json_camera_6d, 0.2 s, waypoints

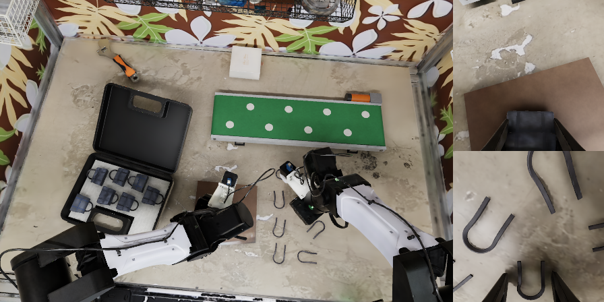R 201 142 873, -10 27 96, 79 -57 24, 46. L -12 131 862, 17 -26 95, 93 36 -6, 44. Camera 875, 1 -37 -93
{"right": {"position": [0.201, 0.142, 0.873], "rotation": [-0.607, -0.778, 0.162, 0.789, -0.566, 0.241], "gripper": 0.046}, "left": {"position": [-0.012, 0.131, 0.862], "rotation": [0.326, -0.896, -0.302, 0.931, 0.360, -0.064], "gripper": 0.044}}

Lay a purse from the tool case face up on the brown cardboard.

{"right": {"position": [0.201, 0.142, 0.873], "rotation": [-0.608, -0.778, 0.160, 0.788, -0.567, 0.241], "gripper": 0.046}, "left": {"position": [0.007, 0.107, 0.835], "rotation": [0.173, -0.790, -0.588, 0.949, 0.293, -0.114], "gripper": 0.033}}
